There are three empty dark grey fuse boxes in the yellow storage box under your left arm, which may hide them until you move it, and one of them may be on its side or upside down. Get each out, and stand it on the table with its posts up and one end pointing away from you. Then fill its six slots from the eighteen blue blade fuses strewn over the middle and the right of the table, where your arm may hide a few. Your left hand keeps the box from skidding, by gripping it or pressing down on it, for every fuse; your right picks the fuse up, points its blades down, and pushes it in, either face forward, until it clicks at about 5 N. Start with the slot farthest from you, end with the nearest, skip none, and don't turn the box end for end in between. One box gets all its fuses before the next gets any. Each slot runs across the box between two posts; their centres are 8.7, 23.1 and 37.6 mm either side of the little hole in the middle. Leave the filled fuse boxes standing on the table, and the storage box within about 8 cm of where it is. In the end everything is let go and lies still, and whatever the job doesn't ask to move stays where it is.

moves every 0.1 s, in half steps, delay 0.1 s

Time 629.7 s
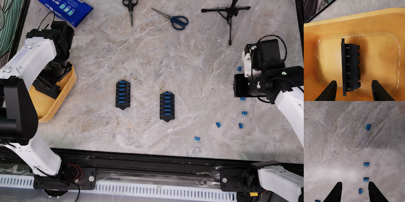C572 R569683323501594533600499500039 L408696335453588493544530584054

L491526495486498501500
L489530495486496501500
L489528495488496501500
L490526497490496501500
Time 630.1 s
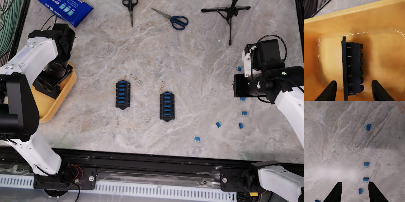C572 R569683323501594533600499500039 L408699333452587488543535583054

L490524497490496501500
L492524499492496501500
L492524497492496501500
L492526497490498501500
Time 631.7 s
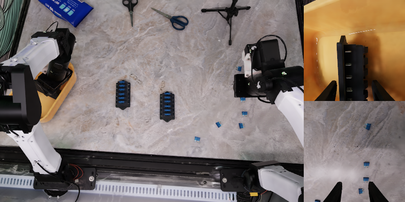C572 R569683323501594533600499500039 L406705331453586479541542581054

L498504504
L498504504
L498504504
L498504504
R498498500504496500500 L498504504502500500469
R498498500508492497500 L498502504502500500469
R492492501518482494500 L498494504502500500483
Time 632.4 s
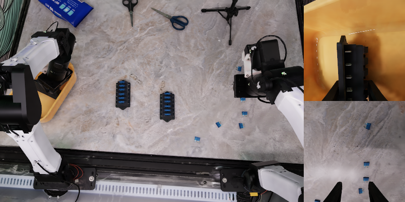C572 R569684322501595532600499500039 L406705331453586479541542581037

R488480505529472491500 L498486502502498500489
R477470508539464490500 L498458502502500500489
R469466513543460488500 L502432500500502500489
R461468514543460488500 L506406495502508496490
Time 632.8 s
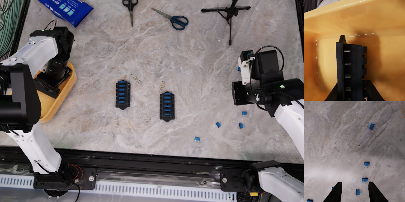C572 R568684320500592540599495512039 L405703333453586480541541582035

R459470516543462488500 L509390487501514492490
R466470517537470490500 L508396481501516492490
R463470516537472490500 L514394479503524486490
R457468516537472492500 L520396476502532482490
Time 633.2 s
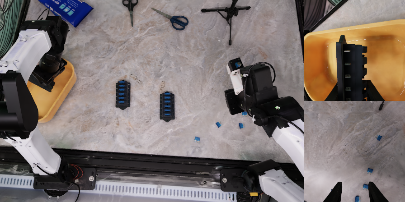C572 R562683319496585553595486529039 L405691335453587485545538581035

R459470512535474492500 L522406478502534480490
R453466511537474492500 L530400479504538478490
R445464509539472492500 L536400478504542478490
R451466511536476494500 L536418478502538480490
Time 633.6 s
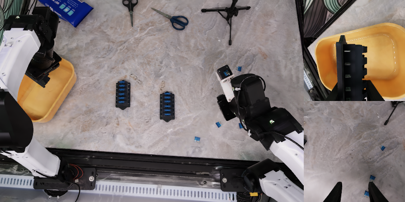C572 R556683317492578562588477541039 L406679334457590495558532575034

R447464509538476494507 L544416476502542478490
R439464510542474494507 L552414475502548478490
R447466509536478496500 L546430477502540480490
R440462508540476498500 L558426474504546480490
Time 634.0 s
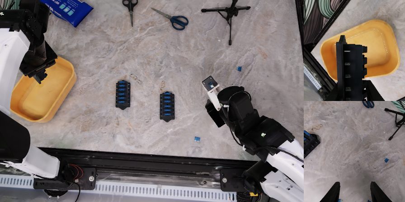C572 R547683315485571569579466551045 L410668333464593503572526565034

R433458509544474498500 L567424471502550480490
R414458501548466497506 L579420470502558478490
R406454501548464497506 L585418467504560478490
R406452505550466497506 L587428461504562478490
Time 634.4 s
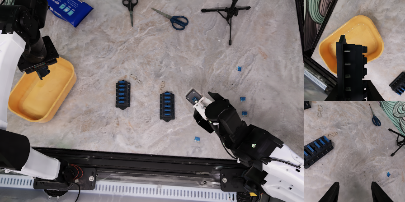C572 R537683313475561575567454559049 L417659333472595511586519548034

R406452505550466497500 L588436459502562478490
R404452503550466499500 L590446459500564478490
R404450503550466501500 L591450463500564480490
R402448504551464503500 L591458461500564480490
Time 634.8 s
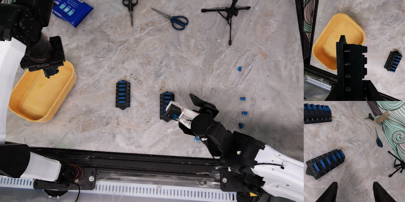C572 R523683311463550579550439562053 L429651330483597517597513523035

R404444503551462503500 L592462459500562480490
R406442503551462505500 L590472455498562480490
R405440499551460505500 L588476451496562480490
R405442497549456505500 L586484451494564482490
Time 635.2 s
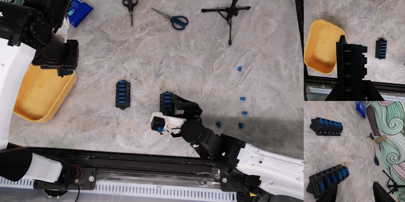C572 R511683311452539578533425557053 L441649329495598519600507495035

R409442495549454505500 L586488451494564482490
R415442496549452505500 L584498454494564482490
R419442498547452505500 L582508456492562481490
R430444499547452505500 L578522460490562481490
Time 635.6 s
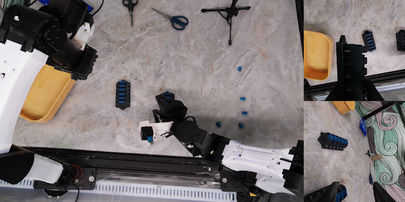C572 R500683311438529572516414549053 L453650325503599516594502467035

R438442504545454506500 L577530466490562481490
R448440503539462508500 L576540472490564479490
R454436501533468511500 L576548478490564479490
R462438500526478516500 L572556481490562477490
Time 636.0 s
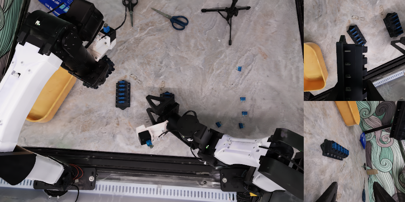C572 R494684311426524563503408539053 L461656321510599506582495443035

R472444501520484516500 L567554483490558477490
R478452502516490515500 L557540484494548477490
R482454502511494513500 L549532487494542479490
R484456504509494513500 L543526486496536478490
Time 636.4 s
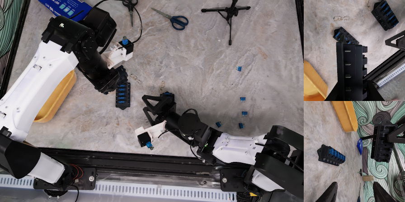C572 R492681311422520560502406534053 L467667321514599496567488427035

R484458504509496513500 L541522484496532480490
R486462503509496513500 L536520482494528482490
R492474503507498509500 L535514485496526482490
R496488500 L532510483496522482490
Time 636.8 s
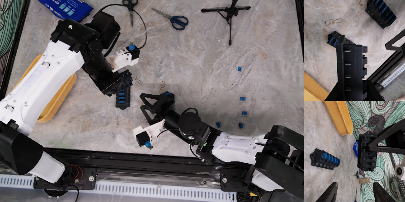C572 R490677311420514559506405531053 L469672321516598492558484420035

L530508481496520484490
L530508481494520484490
R502504502 L530510483494518484490
R502504502 L528508481494518484490
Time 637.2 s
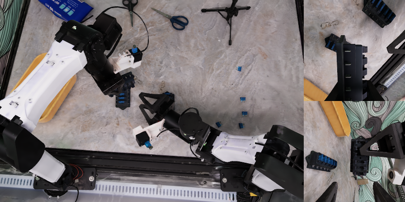C572 R489676311420512558507405529053 L470674321517598490553482417035

L526502479494514484490
L524494482497512486490
L524492482497510486490
L522492482497508486490
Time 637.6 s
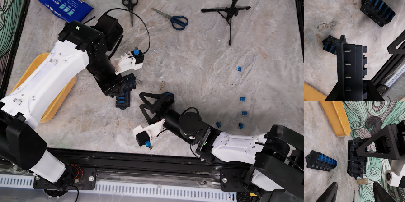C572 R490676311420512559507405529053 L471676321518598488550481416035

L522492482497508486490
L520492482499506488490
L515490486499504492490
L509488493501502494490
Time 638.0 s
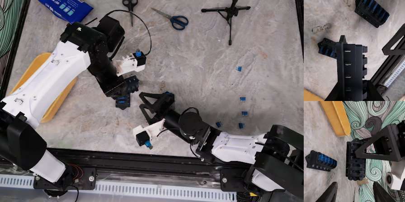C572 R490676311420512559507405529053 L473677319521597486547477415035

L502486498
L500488500
L498492502
L498498502
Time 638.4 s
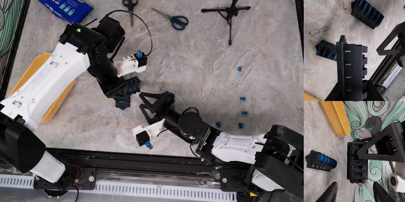C572 R490676311420512559507405529053 L474675318523596486546477414035

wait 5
R496500504
R495500509
R488498521
R483498530502500502500
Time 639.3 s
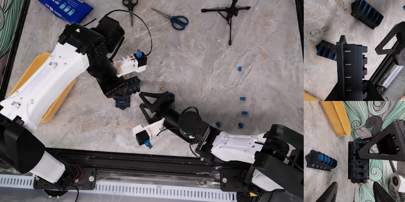C572 R489676312420512559507405530053 L474675318523596486546477414035

R484498524
R484500518
R483494514
R481492516503498506500
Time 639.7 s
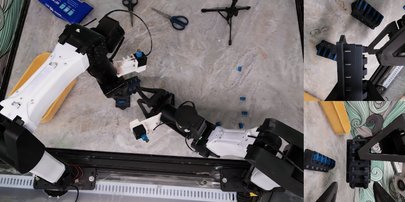C572 R487677316421513559507405530053 L474675318523596486546477414035

R485492514
R487494509
R485492510
R485490510
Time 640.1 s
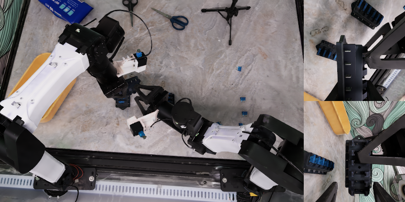C572 R485677319420513559507405530053 L474675318523596486546477414035

R487492509
R489490507
R492490505
R494492503
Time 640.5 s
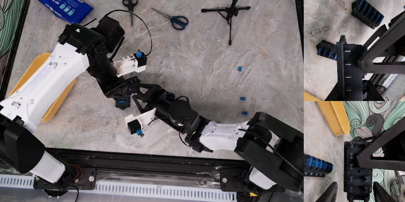C572 R483677320420512559507405530053 L474675318523596487546477414035

R496494500
R496494500
R496492500
R498492500
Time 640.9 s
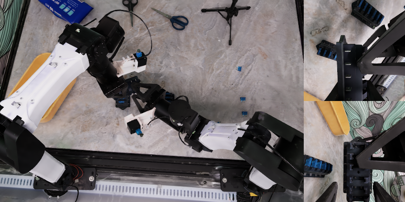C572 R483677320420512559507405530053 L474675318523596487546477414035

R498492500
R498494500
hold
hold
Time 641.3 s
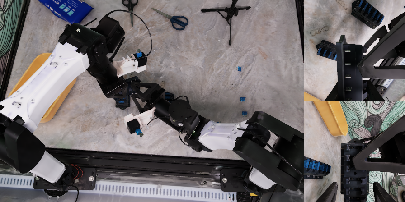C572 R483676320420510559509405529053 L474675318523596486546477414035

hold
hold
R500502500500500500469
R500502500500500500469
R500502500500500500483
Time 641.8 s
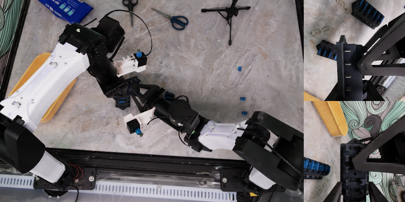C572 R483676320420510559509405529036 L474675319523596487546477414035

R500500500500500500489
R500500500500500500489
R500500500500500500489
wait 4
L500500500500500500519
L500500500500500500519
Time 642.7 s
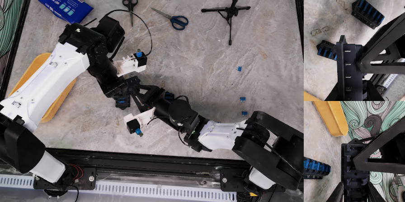C572 R483676320420510559509405529033 L474675319523596487546477414036

L500500500500500500514
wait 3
L498492500
L496484500
L490464503
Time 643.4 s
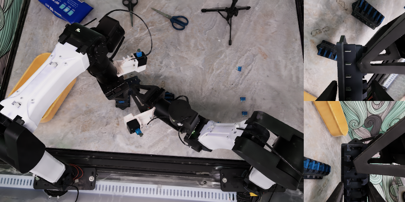C572 R483676320420510559509405529033 L474675319523596487546478414052

L486450501
L480444504500502496500
L476446504501504492500
R505490489 L483458510508510481500
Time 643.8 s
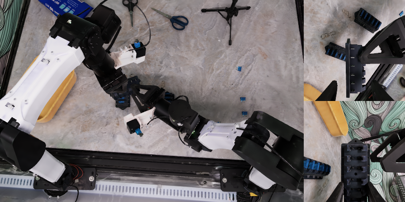C572 R483676320420510559509405529033 L473666322526596492546480414052

R508480481 L493464515515514470500
R521462464 L508470519519518464500
R537446448 L521474526522520460500
R539446444 L528480523518520462500
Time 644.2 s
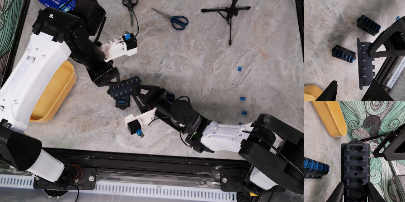C572 R484673318419509559510404528033 L471662326535593496541480411052

R553464447496504496490 L541494526512522463489
R566488453491508493490 L551500529506524461489
R570506457489508491490 L553508529500524464494
R567514465483514496490 L563526532489524469484
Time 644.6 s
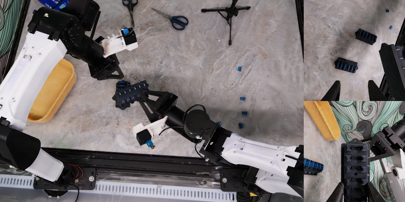C572 R492662310419505558513404526034 L475662330549587497531479407042

R564520474478520498490 L573530531483524470484
R555528483476520496490 L567520524483520474491
R549532489472526501490 L567526511474518480486
R548534495468532503490 L572528499466520485486
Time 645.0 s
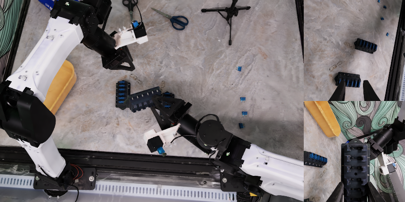C572 R500660305423507563517407531034 L483669338557581486521469407023

R540538496470528501490 L563522492469516487492
R542534500470530503490 L560536480467514491493
R542530502470532505490 L558538472467510495494
R538526500473530507490 L562534480473508495500
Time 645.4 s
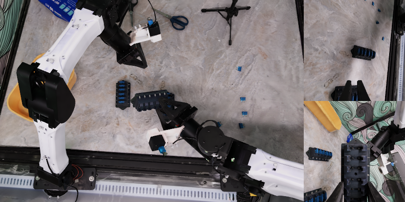C572 R504663304430514570523412541034 L493676340558577472513457411006

R538520502473532509490 L566544475478504496496
R539514504475532511490 L566550471481502496500
R536508502475532511490 L570552475487500495500
R528500503481526510490 L554542481489498495500
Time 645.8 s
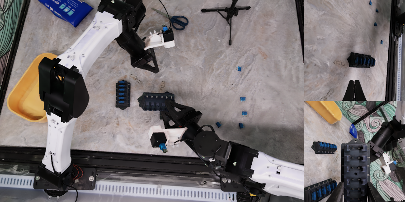C572 R508667304439522576531418549034 L503683338556574464510451414000

R530502503481526510490 L552552479491498495500
R534506501479528510490 L552558473491496495500
R534506501477530510490 L555560470493496495500
R538508500473536513490 L553548469495498494500
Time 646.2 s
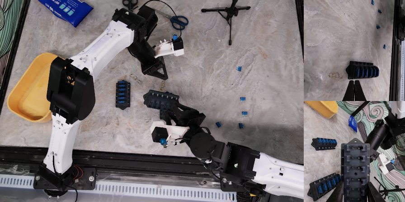C572 R511669304447528580540425553034 L510691335556574462511448415000

R544512502469540515490 L548534475497498492500
R549522503465544515490 L531518487497498492500
R553530503463546514490 L517508492497498494500
R553534503463546514490 L512500495495498494500
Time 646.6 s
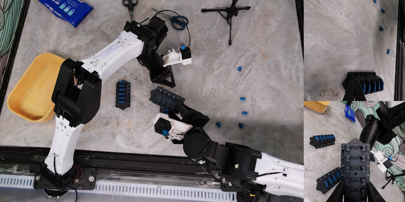C572 R515670304458536583555437555034 L516697332556574463511449415000

R555538503463546512490 L507502491493500495500
R555538503463546512490 L505502487494500497500
R553538505463546512490 L505502487494502497500
R553538507463548512490 L503502488494502497500
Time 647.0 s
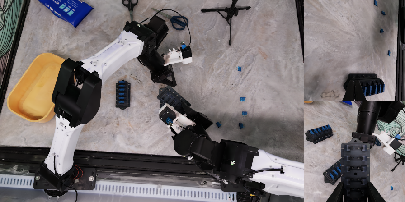C572 R519674304470549582570453554034 L516697332558573463511449415000

R551542505461546512490 L503502490
R548544501461544512490 L501504492
R546544499461542514490 L499504494
R542544500461542514490 L500504496
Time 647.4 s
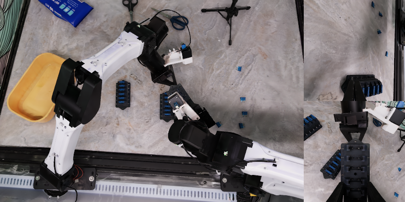C572 R524680307484562577584468544034 L517697331559571462510447416000

R538544500461542514490 L498504496
R532546501461540512490 L498504496
R532546501461540512490
R528548501459538512490
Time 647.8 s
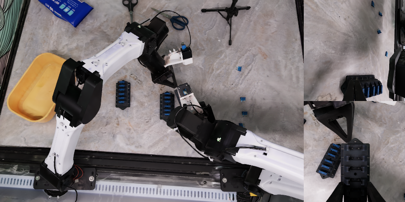C572 R528686309493575566594482529034 L517697331559571461510446416000

R526546499459538512490
R522548498461536512490
R520548496463534512490
R517546492471526507490
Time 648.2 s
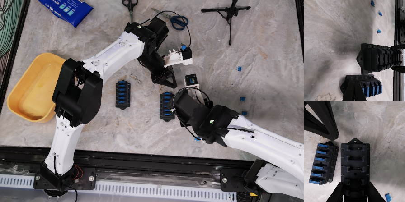C572 R530694311498586552599494512034 L517697331558571461509446416000

R515540490478520504490
R513526489486510501490
R511522491492506499490
R513522491496504496490
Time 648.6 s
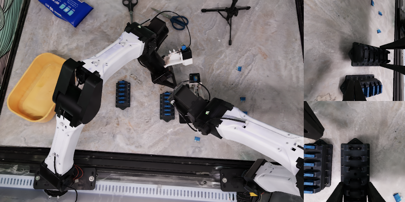C572 R531699311499590543600500503034 L517697331558571461509446416000

R515528488495502494490
R519530488495502492490
R521530486495502492490
R519524488495502492490
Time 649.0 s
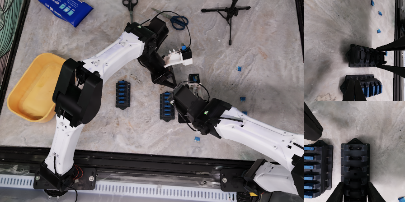C572 R530702312498590543600501502034 L517697331558571461509446416000

R521522488495502492490
R521520488497502492490
R521520486497502492490
R523518486495502490490
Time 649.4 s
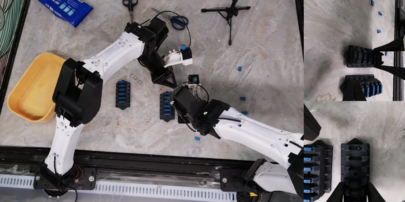C572 R530703312497590543600502502034 L517697331558571461509446416000

R521514488495500490490
R521512488495500490490
R521512488497500490490
R521512488497500490490
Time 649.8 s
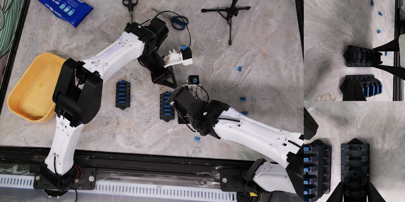C572 R530704312497590543600502502034 L517697331558571461509446416000

R521510488497500490490
R517506490497500492490
R517506490497500492490
R515506490497500494490
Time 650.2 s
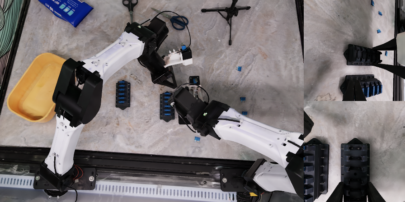C572 R531705311499590543600501502034 L517697331558571461509446416000

R511506491495500494490
R509504491
R507504491
R505504491
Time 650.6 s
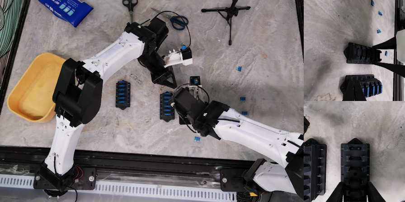C572 R532705311500590543600499501034 L517697331558571461509446416000

R505504491
R505502491
R505502493
R503502494
R501504494
R502504496
R502502496
R502502496
R502502496
R502502496
